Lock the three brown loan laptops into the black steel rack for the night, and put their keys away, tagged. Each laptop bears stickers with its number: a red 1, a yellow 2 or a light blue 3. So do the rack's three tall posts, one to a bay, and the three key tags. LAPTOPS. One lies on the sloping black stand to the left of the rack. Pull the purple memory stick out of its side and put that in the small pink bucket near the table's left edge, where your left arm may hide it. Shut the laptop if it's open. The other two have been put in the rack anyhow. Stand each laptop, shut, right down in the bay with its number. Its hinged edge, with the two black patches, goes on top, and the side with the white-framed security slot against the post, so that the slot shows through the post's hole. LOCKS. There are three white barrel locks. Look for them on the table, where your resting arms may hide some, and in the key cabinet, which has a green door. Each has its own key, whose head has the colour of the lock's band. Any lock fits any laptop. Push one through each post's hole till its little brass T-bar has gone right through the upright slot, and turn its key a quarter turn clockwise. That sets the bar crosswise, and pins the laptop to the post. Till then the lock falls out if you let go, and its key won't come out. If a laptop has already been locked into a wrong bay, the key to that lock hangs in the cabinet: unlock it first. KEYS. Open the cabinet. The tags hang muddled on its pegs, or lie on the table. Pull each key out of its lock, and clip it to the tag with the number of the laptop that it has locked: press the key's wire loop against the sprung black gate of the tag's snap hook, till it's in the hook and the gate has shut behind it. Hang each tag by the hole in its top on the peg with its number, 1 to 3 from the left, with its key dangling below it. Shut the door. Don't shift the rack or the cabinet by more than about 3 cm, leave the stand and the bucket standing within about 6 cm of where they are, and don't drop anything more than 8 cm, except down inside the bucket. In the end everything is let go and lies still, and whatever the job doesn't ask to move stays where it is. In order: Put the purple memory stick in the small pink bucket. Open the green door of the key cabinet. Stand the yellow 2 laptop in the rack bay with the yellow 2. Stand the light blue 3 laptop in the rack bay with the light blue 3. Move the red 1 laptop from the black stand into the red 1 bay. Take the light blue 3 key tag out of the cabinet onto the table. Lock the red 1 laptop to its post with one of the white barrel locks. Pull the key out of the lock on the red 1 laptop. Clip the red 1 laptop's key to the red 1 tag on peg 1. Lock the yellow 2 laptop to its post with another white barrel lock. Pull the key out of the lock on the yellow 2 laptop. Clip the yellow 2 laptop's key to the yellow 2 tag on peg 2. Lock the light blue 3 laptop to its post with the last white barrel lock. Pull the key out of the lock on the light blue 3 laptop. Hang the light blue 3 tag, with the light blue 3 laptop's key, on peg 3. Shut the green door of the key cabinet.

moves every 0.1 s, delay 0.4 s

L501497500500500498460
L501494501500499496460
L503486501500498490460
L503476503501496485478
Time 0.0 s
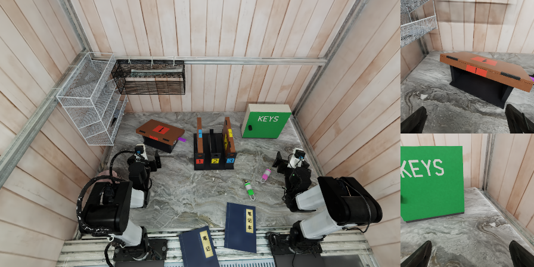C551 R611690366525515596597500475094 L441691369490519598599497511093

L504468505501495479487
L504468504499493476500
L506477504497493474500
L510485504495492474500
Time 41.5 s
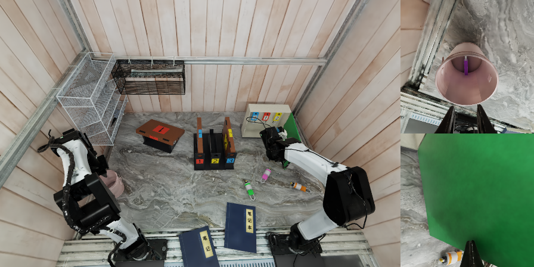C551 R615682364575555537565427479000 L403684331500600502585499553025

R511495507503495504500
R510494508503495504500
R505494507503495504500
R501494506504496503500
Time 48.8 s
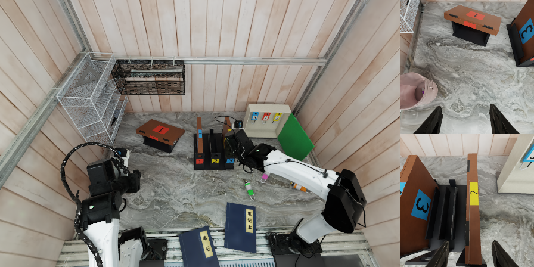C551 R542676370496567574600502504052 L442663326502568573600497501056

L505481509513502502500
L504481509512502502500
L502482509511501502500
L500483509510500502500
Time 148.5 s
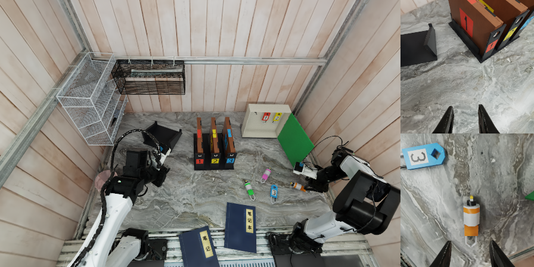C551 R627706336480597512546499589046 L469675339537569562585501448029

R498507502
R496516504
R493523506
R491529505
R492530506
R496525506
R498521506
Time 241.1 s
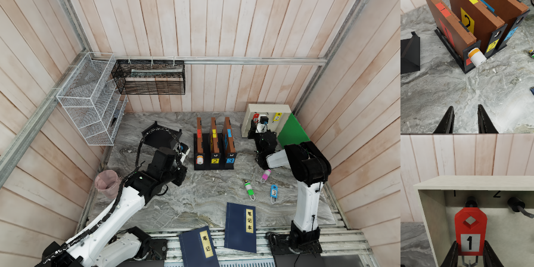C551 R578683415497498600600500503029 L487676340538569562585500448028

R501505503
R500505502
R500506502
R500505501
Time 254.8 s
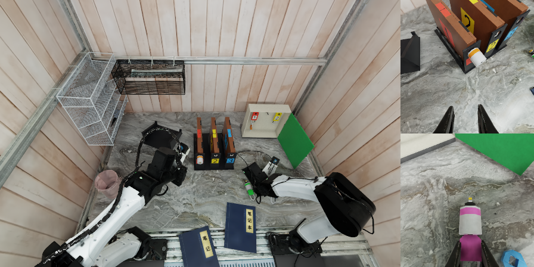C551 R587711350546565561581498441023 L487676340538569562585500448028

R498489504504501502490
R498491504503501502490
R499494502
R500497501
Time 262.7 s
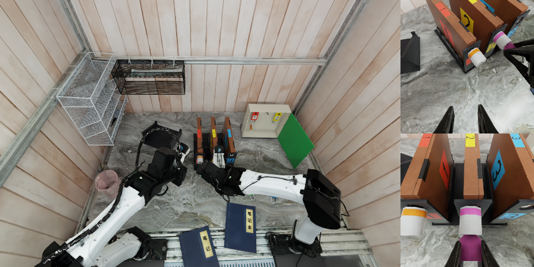C551 R523690351499564577600498502023 L487676340538569562585500448028

R502499505502503501490
R502499505502503505490
R502499505501503509490
R501499505501503515490
R501499505501503521490
R501498505501503526490
R501498505500503527490
R501498505500503527490
R500498505500503527490
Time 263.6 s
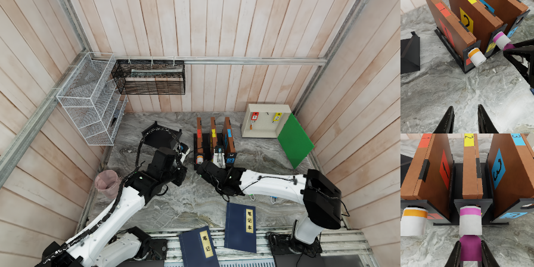C551 R523690351495564577600505502023 L487676340538569562585500448028

R500498505500503527490
R500498504500503526490
R501498504499502527490
R501498503499502527490
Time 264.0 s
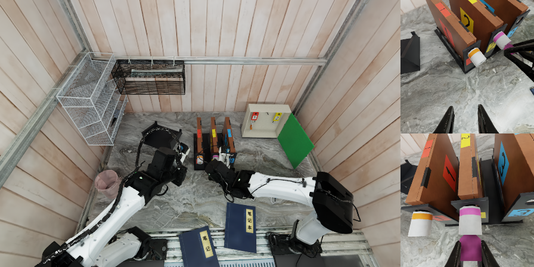C551 R523690351481562576596527501023 L487676340538569562585500448028

R501498502499502527490
R501498502499502527490
R502498502499502527490
R502498501499502527490
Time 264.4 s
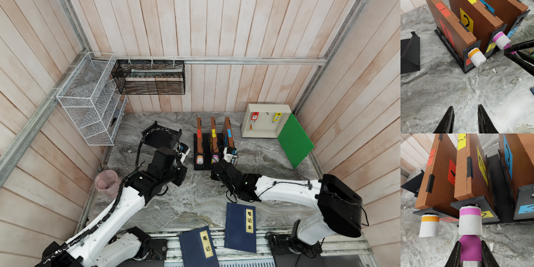C551 R522690351468557576588548501023 L487676340538569562585500448028

R502498501499502527490
R502498500498501526490
R502498500498501526490
R502498501498501526490
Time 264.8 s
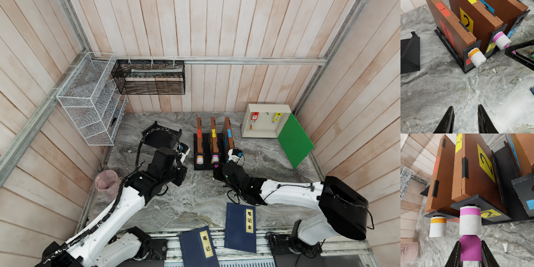C551 R522690351456549576574567500023 L487676340538569562585500448028

R502498500499501526490
R502498500499501526490
R502498500499501526490
R503498500498501526490
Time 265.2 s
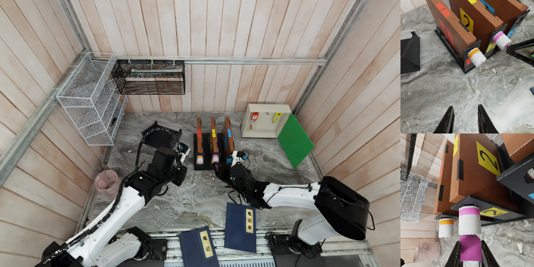C551 R522690351447539575557582498023 L487676340538569562585500448028

R503498500498500523490
R503498500498500520490
R503499500498500514490
R503499500498500509490
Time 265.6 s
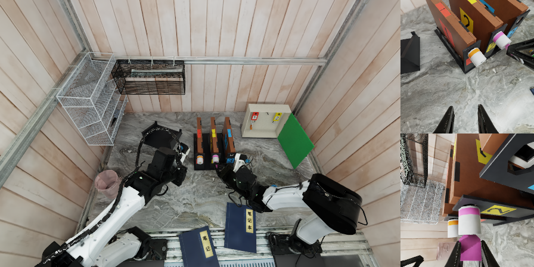C551 R522690351440526576537593498023 L487676340538569562585500448028

R503500500498500506490
R503500500499500504490
R503500500499500503490
R503500500
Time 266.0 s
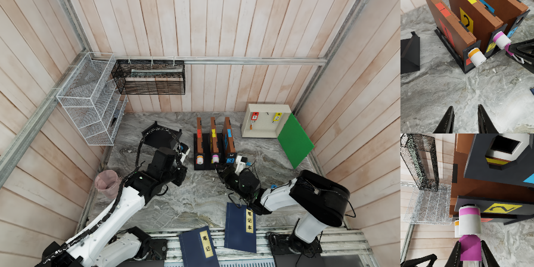C551 R522690351437518575523597497023 L487676340538569562585500448028

R503500500
R503500500
R503500500499500502517
R503501500499500502517
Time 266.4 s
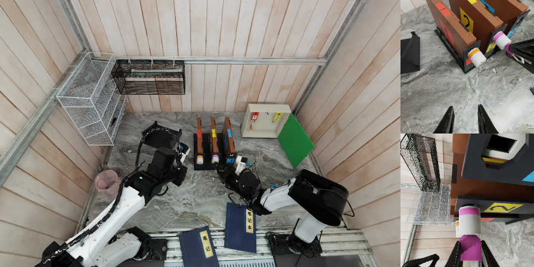C551 R522689351437517575522598496023 L487676340538569562585500448028

R503501500499500502516
R501500498
R500499497
R500499497
R504499493 L503501501499498499500
R507499489 L507502501498497499500
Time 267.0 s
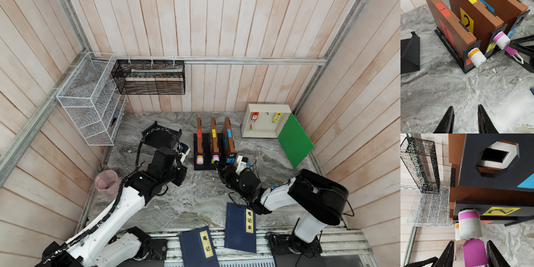C551 R523690352438517576521598495040 L487676340538569562585500448028

R515497483 L517504503495492497500
R520489480502500500500 L524505506493487496500
R529483486504502496500 L531503510492482493500
R534483493505504491500 L534500513492478491500
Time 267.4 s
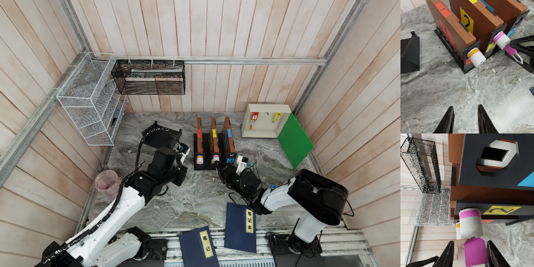C551 R524691350437518576521598494040 L488676339538569561585499447028

R537488508505506484500 L533499515493476491500
R538497518504508478500 L531498515493475491500
R530508518502506477500 L522497514495478492500
R526508519502505476500 L522499513495478493500
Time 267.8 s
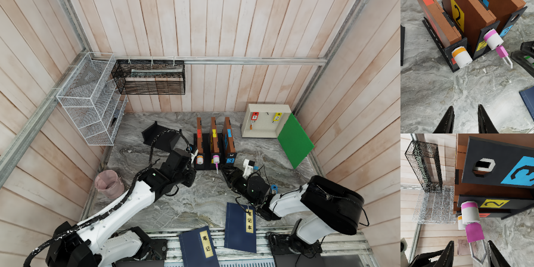C551 R531685346437514577519598497040 L499680339535575556589491455028

R526500521503504476500 L524501511493478493500
R521495518504503481500 L520502509494482495500
R522492520505503480500 L517504507493482496500
R524495521505503479500 L513506506493482497500
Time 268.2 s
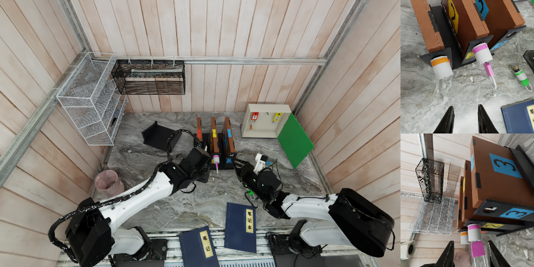C551 R543683352448519583534594499040 L509681342531577556594481473028

R523495521504503480500 L512505506494485498500
R526493523505504479500 L508506504495488500500
R527494524506504478500 L502505503496490501500
R524495521505504480500 L500503503498492502500
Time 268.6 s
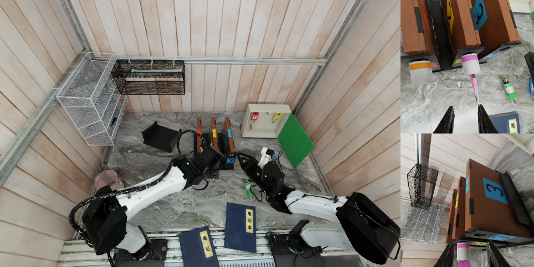C551 R551681359457523587549587501040 L519681344529578555595472489028

R526498523505505479500 L497503502499494503500
R527499525505505478500 L495503502499495504500
R522499521504504482500 L494503502500496504500
R524496523505504481500 L495503503500497504500
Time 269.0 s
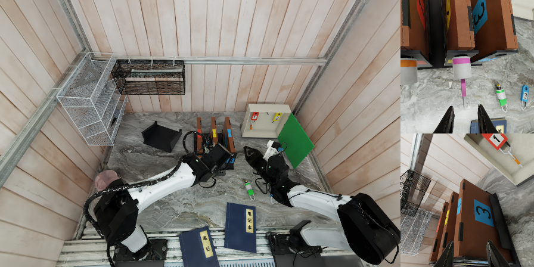C551 R561679368468524592563578501040 L523682345527580553595469498028

R525492525507504480500 L495503502500498504500
R522490525507504482500 L496503502500498503500
R526488527509505481500 L497501501
R527487528510506480500 L498500501
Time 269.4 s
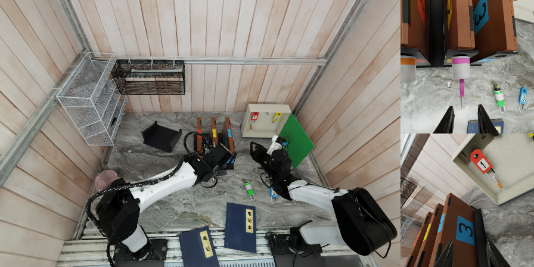C551 R569681374478527594575566499040 L523682345526580553595469501028

R526487526509506482500 L499500500
R529487528510507481500
R531487529510507480500
R525487525509506483500
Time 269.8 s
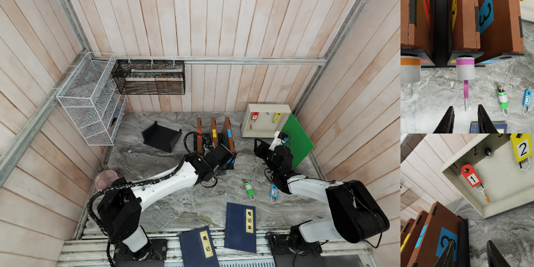C551 R577681381487525596585553498040 L522683345523581554596471502028

R527490525509507483500
R529490527510507481500
R527491526510507483500
R531493526510508482500
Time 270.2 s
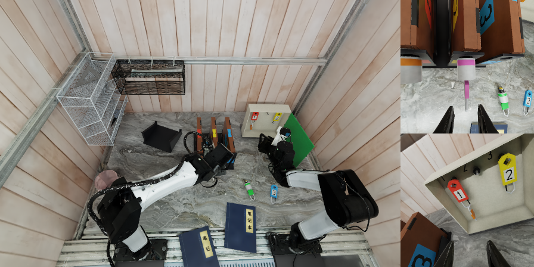C551 R587682389497522598592538495040 L522683345523581554596471503028

R528490525510507482500
R527489525510507482500
R521488518509506486500
R517488514508505488500
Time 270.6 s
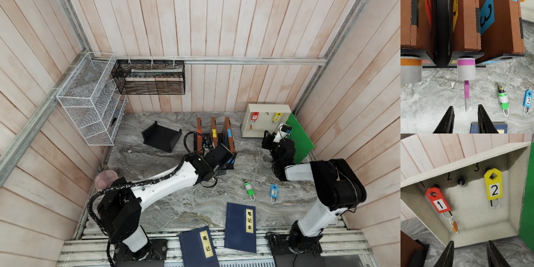C551 R594685396505517598597525491040 L522683345523581554596471503028

R514488513507505490500
R515490514506505491500
R514492512505505492500
R513493510504504492500
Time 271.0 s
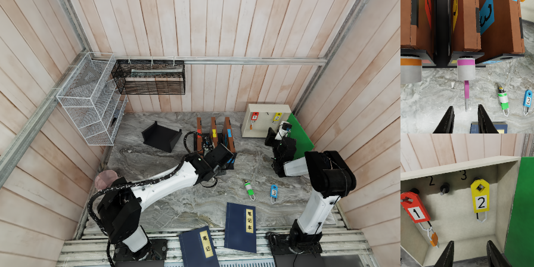C551 R601685402511510599599512488040 L522683345523581554596471503028

R510494508503504494500
R509494508503504494500
R509494508503504495500
R510496508503504494500
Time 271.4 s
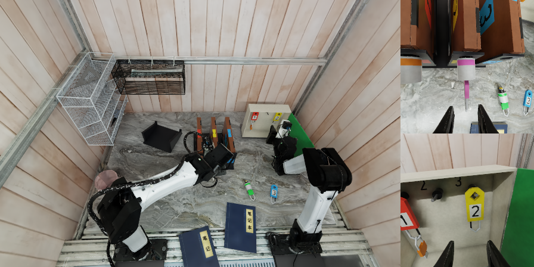C551 R604685405514505599599506486040 L522683345523581554596471503028

R510496507503504495500
R508496505503503496500
R505494504502503497500
R504493503502502498500
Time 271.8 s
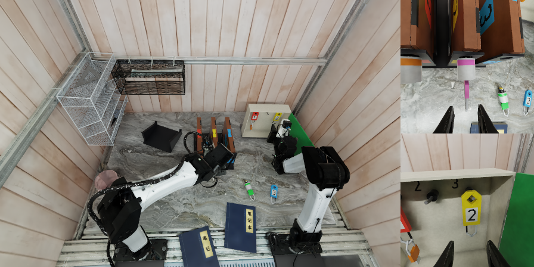C551 R606685407515503599599502485040 L522683345523581554596471503028

R504494503502502499500
R504494503502502499500
R503495503
R502498502
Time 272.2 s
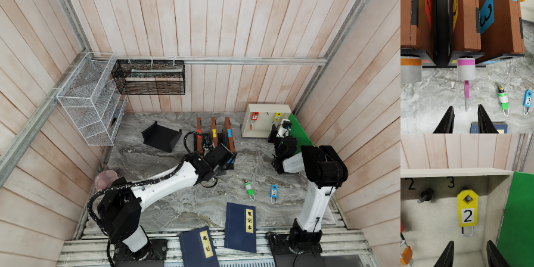C551 R607685408516502599599500484040 L522683345523581554596471503028

hold
R500502500
hold
hold
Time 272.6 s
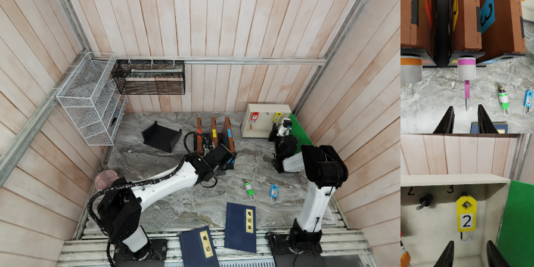C551 R608683408518499598598500482040 L521683345523581554596472503028

hold
L501503503499500501500
L502507505499499502500
L504512508498499503500
L505514511498498503500
L506511513498498502500
L507503512
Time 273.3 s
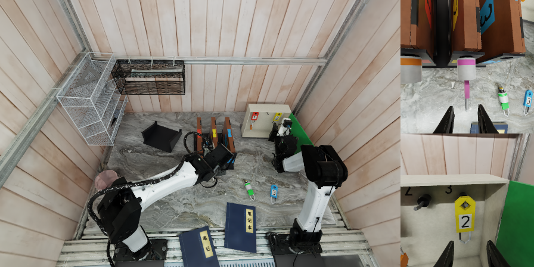C551 R608683408518499598598499482040 L522683345522581554596472503028

L506499512
L505499512
L505501512501498499500
L505502512
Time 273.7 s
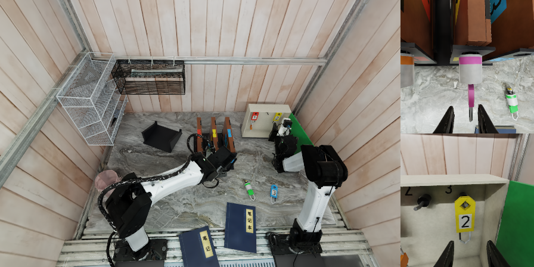C551 R608683408518499598598499482040 L523690346518584551597477504028

L505500511
L504498511
L504497511
L503497510
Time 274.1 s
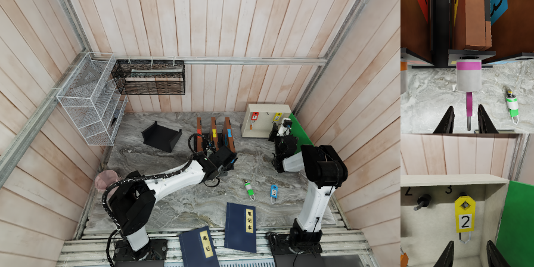C551 R608683408518499598598499482040 L523692347518584551597477504028

L503496509
L502496508
L502496508
L502496508
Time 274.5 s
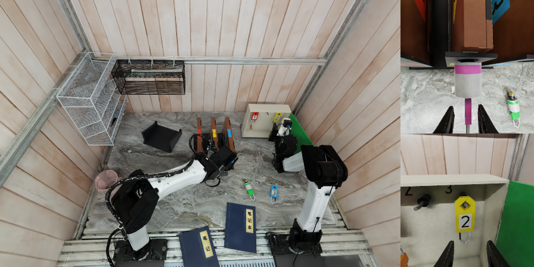C551 R608683408518499598598499482040 L524693348518584551597477505028

L502496506
L501497503
hold
L499500500499500500473
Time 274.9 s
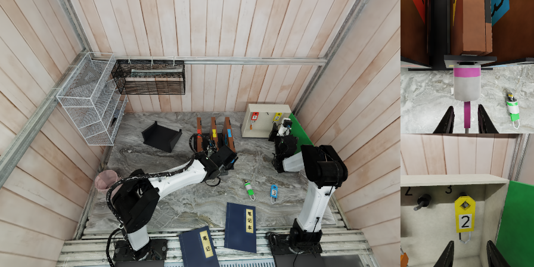C551 R608683408518499598598499482040 L524692350518584551597476505028

L499501500499500501473
L499501500499500501489
hold
hold
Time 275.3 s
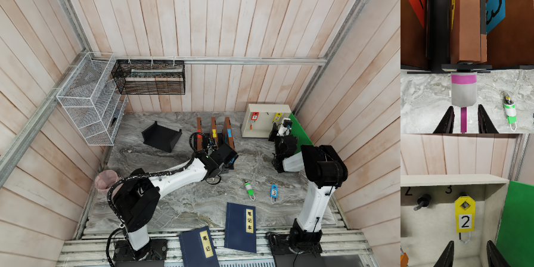C551 R608683408518499598598499482040 L525691351519583552597475505012

hold
hold
hold
hold
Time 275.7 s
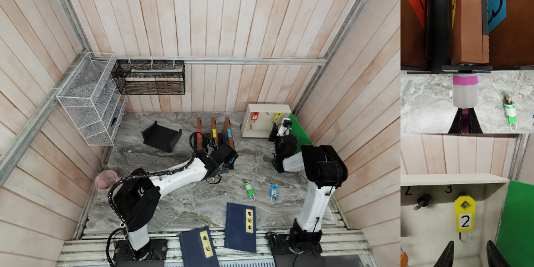C551 R608684408518500598598499482040 L525692351518584551597476506006

hold
L499500499498500503496
L499500499496501506496
L498500499493501512496
L497500499492502516496
L496500498494501521496
L494501498496501523496
L492502500499500525496
L491502500501500525496
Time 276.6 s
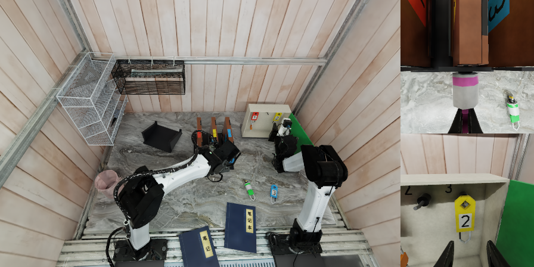C551 R608684408518500598598499482040 L525691351511589545599485506006

L492502500502500519496
L492502500503499514496
L493502501503499509496
L494502501502499506496
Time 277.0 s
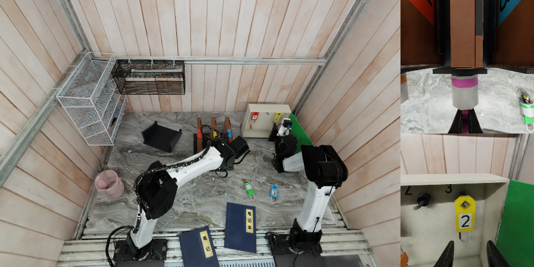C551 R608684408518500598598499482040 L524691351492591540600507506006

L495502500502499500496
L496502500502499495496
L497502497502499493496
L499502494502500491496
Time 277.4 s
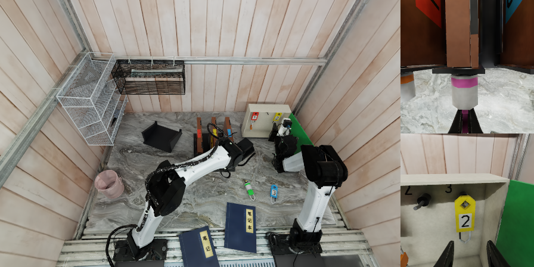C551 R608684408518500598598499482040 L524691351484590540599515505005

L500502491501500493496
L500501488500500494496
L500501488499500496496
L499501486498500497496
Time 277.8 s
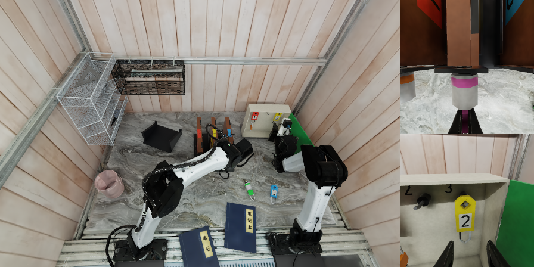C551 R608684408518500598598499482040 L524691351488590543599511506005

L498501484498500498496
L498501483
L498501481
L498501480
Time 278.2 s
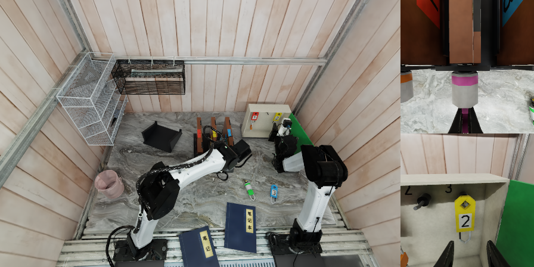C551 R608684408518500598598499482040 L524691350491589544600507506006

L498501481
L498501482
L498501482498499499496
L497500485
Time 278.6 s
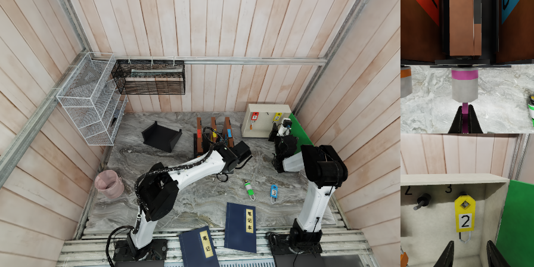C551 R608684408518500598598499482040 L524692348492589544600506506006

L496500486
L496498489
L495497491
L495496492
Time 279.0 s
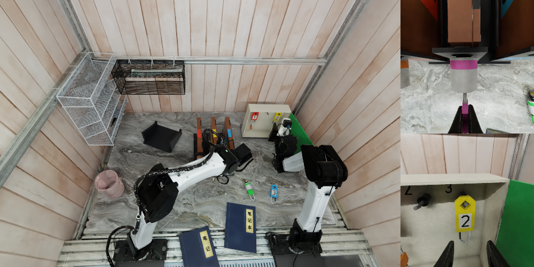C551 R608684408518500598598499482040 L525692346492590543600506506006

L495496492
L495496493
L497497496
L497499498
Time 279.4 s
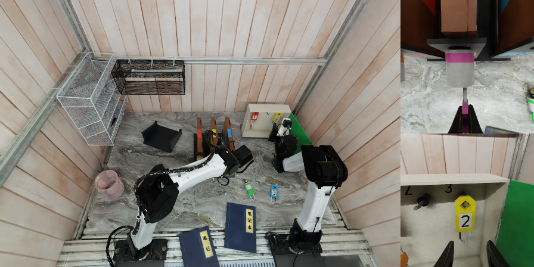C551 R608684408518500598598499482040 L525693345492590543600506506006

L498501499
L499502499
hold
hold
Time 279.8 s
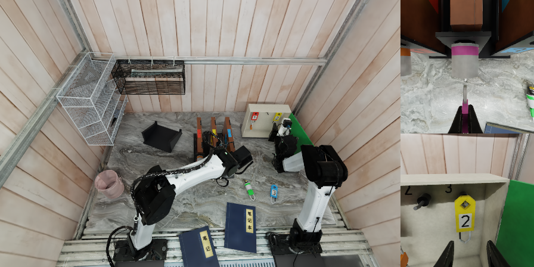C551 R608684408518500598598499482040 L524691343493590543600505507006

hold
R500500502
R500500504
R500501512
R500501519
R500503523
R500510523
R500513520496500500500
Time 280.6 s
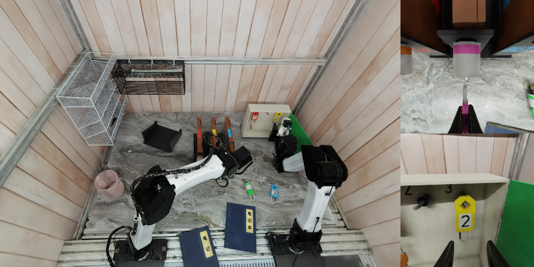C551 R608683409518499598598499482040 L524692343493590543600505507005

R500513518496500500500
R500511513497499500500
R500511510
R500511506
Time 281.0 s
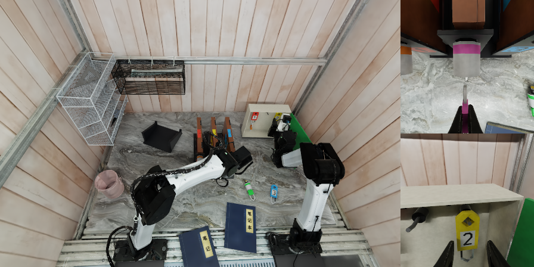C551 R608682416518497598598500482040 L524692343493590543600505507005

R499510504
R499508503
R499507503
R499506503
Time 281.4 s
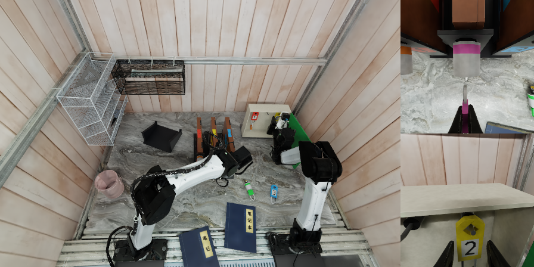C551 R608682419518498598598499482040 L524692343493590543600505507005

R500504502
hold
hold
R500500500500501500460
